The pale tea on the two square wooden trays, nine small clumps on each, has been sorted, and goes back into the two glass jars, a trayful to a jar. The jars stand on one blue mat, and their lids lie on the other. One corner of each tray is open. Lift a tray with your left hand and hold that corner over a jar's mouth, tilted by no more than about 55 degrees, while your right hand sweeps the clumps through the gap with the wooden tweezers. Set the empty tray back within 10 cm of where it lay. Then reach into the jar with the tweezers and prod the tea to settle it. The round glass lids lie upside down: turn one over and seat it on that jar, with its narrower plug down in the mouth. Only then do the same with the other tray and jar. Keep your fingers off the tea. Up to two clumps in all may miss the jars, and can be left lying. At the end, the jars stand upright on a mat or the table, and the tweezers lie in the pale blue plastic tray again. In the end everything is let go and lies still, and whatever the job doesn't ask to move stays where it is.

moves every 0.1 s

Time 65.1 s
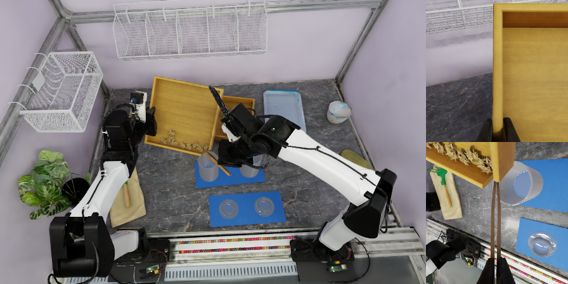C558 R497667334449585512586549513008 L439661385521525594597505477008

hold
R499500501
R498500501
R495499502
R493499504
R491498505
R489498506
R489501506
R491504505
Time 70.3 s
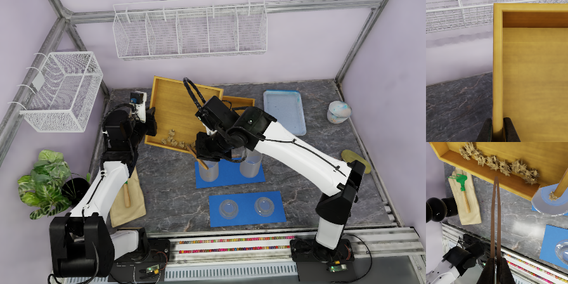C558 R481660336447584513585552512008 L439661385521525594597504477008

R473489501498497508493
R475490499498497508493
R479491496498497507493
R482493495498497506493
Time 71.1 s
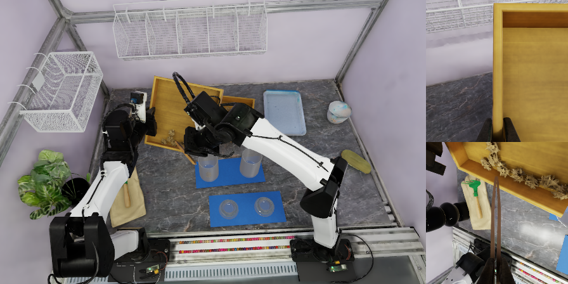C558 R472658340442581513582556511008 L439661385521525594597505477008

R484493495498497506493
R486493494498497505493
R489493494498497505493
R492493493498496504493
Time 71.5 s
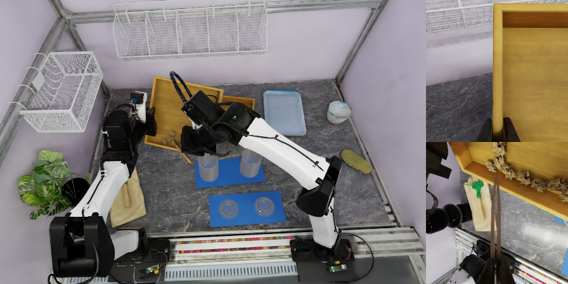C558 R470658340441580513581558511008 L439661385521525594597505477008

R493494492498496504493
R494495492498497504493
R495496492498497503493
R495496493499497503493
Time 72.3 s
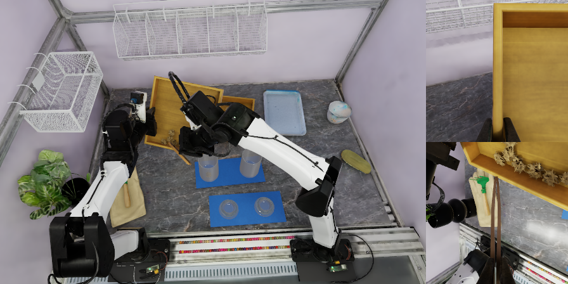C558 R468657338439578510579560512008 L439661385521525594597505477008

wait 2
R500502503
R499506505500500501493
R499512509
R499516512
R500512513500499502493
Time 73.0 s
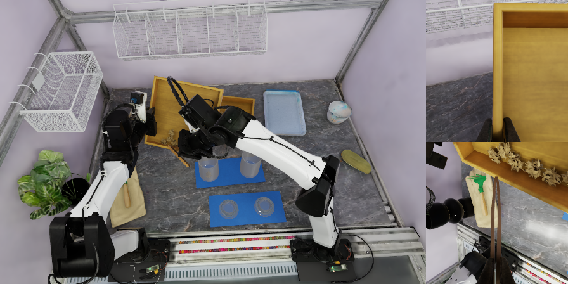C558 R467661338439579508579560512008 L439661385521525594597505477008

R501507513
R502507513
R503506510
R502504508
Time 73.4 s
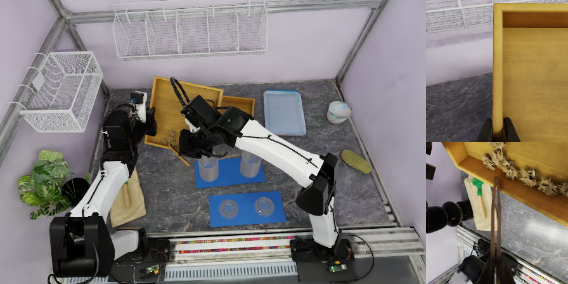C558 R467665342438578508578561511008 L439661385521525594597505477008

R503503507
R504502506
R505503506
R506502505
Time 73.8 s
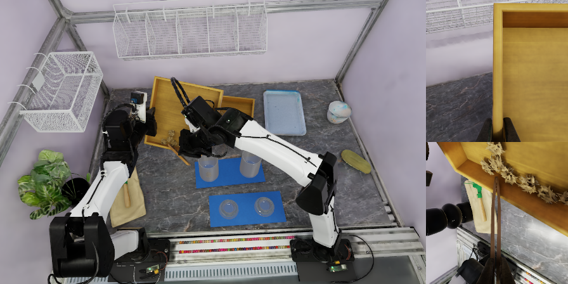C558 R466667343437577508578562512008 L439661385521525594597506477008

R506501504
R506499502
R506498501
R506498501
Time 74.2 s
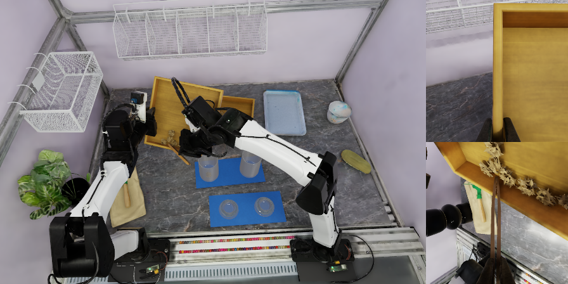C558 R466667343437577508577562512008 L439661385521525594597506477008

R506498501
R505498501
R505498500
R504497499
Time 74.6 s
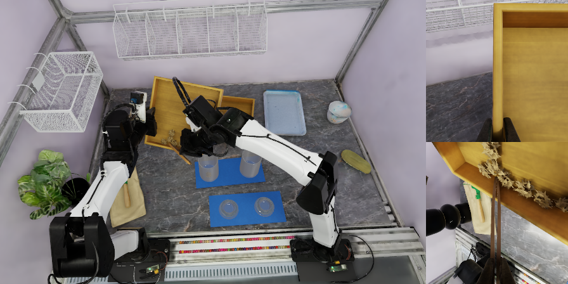C558 R467668344437577508578562513008 L439661385521525594597505477008

R503497499
R501498499
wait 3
R502499501
R504500501501501499493
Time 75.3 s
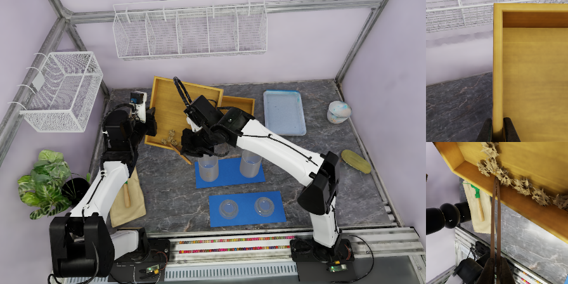C558 R468667344437578508578562513008 L439661385521525594597505477008

R510501504
R515503507501501497493
R520504506501501496493
R523506504500501495493
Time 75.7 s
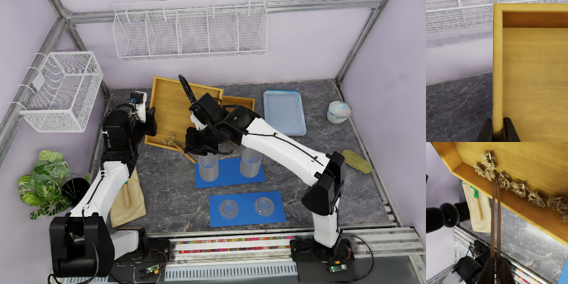C558 R471666344437577508578561514008 L439661385521525594597505477008

R525508498500501494493
R527509497500502493493
R527510496500503492493
R527509496500503492493
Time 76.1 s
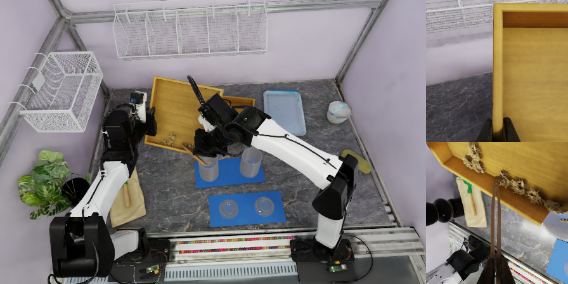C558 R478666342440579508579559514008 L439661385521525594597505477008

R528510497501503492493
R528510497501503492493
R528509497501502492493
R527509497501503492493
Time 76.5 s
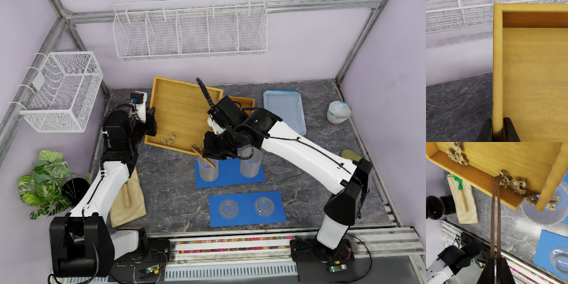C558 R486666340443582509582556514008 L439661385521525594597505477008

R526509496500502492493
R526509493500502493493
R524509492500502494493
R524509489500501495493
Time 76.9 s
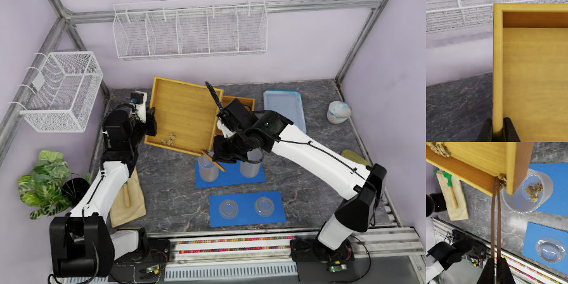C558 R494667337447584509584552513008 L439661385521525594597505477008

R522507491501501497493
R521506492
R516502492
R510497492
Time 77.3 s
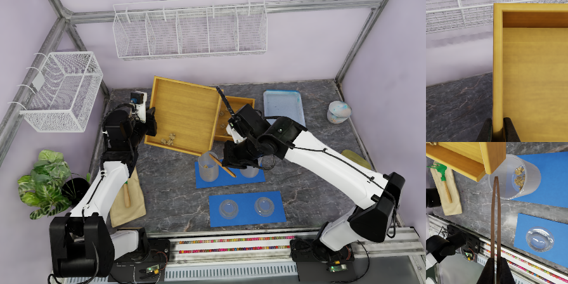C558 R501666333447584510585552513008 L439661385521525594597505477008

R500490491
R495485490
R483481493
R472479497499502500493
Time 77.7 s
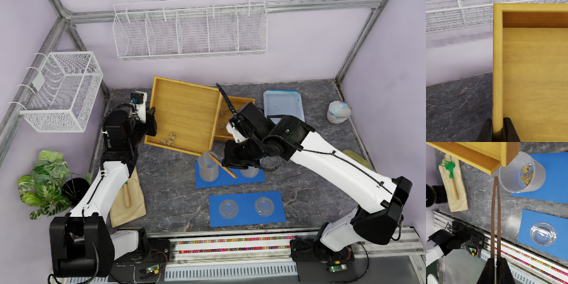C558 R499658329445583511583553516008 L439661385521525594597505477008

R463491506498502500493
R458504511496503499493
R468510511496503498493
R466509512497502500493
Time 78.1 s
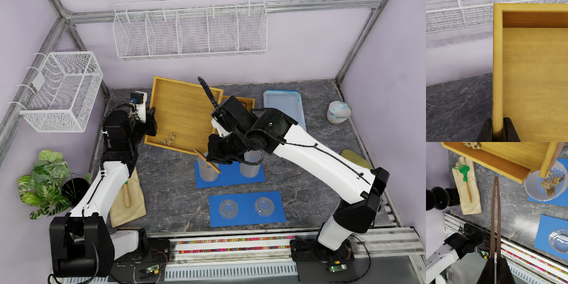C558 R488656332444582510582555515008 L439661385521525594597505477008

R464505512498502502493
R464503512498501503493
R464506511498501502493
R468507509498501502493
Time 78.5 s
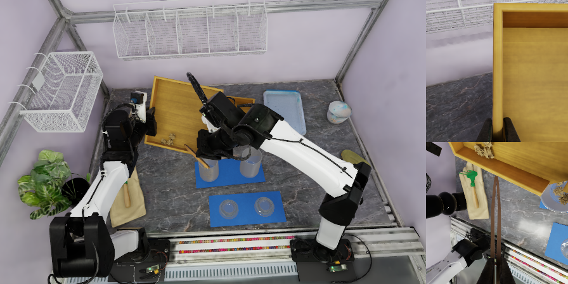C558 R480655335441580511581557514008 L439661385521525594597505477008

R469506508498501502493
R473507506498501502493
R475507505498501502493
R479509504
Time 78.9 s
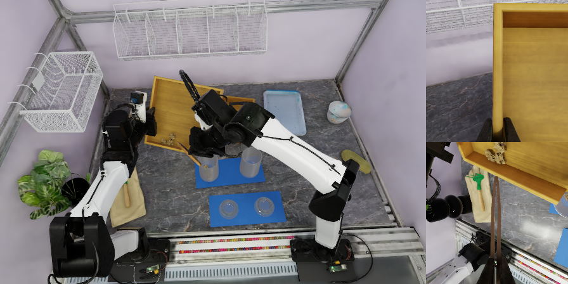C558 R475654337440579511580559514008 L439661385521525594597505477008

R479508504
R479508504498500501493
R479508504
R480510504497500501493
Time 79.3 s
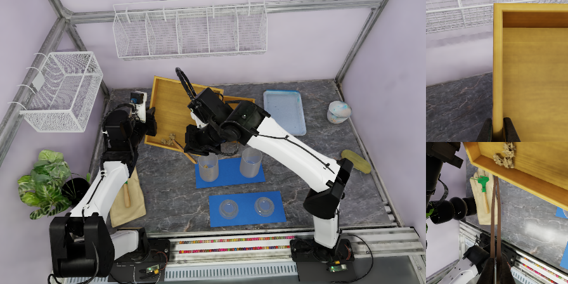C558 R472653338438578511578561514008 L439661385521525594597505477008

R482511502
R485513501497500499493
R487512501
R488512500
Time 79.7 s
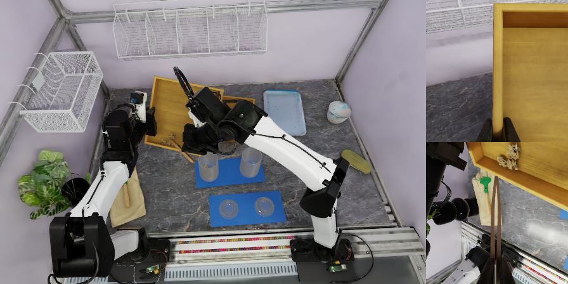C558 R471653338437577510578561514008 L439661385521525594597505477008

R489512500
R489512500
R491511500
R495508500
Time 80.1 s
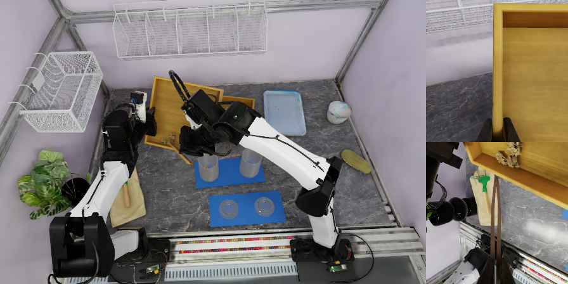C558 R469656338438578509579560513008 L439661385521525594597505477008

R498501500
R500498500
R500497500
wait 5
R494500503500500502493
R489501505500500503493
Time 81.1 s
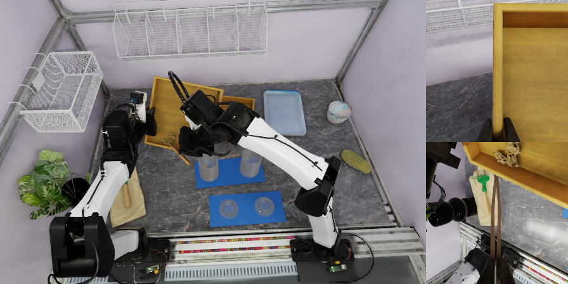C558 R468656338438578509579561512008 L439661385521525594597505477008

R477506512500499506493
R469511516499499507493
R471514515499499505493
R477516515499499504493
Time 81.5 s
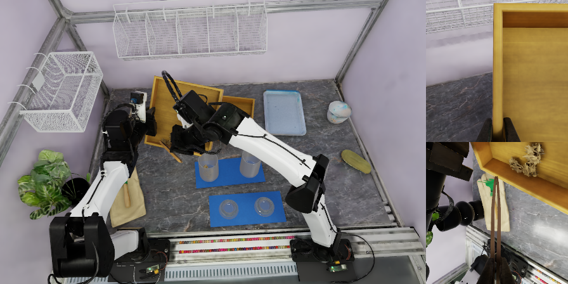C558 R460660341435575507575564513008 L439661385521525594597505477008

R484513515499500504493
R487510514500500505493
R491508513500500504493
R494513512
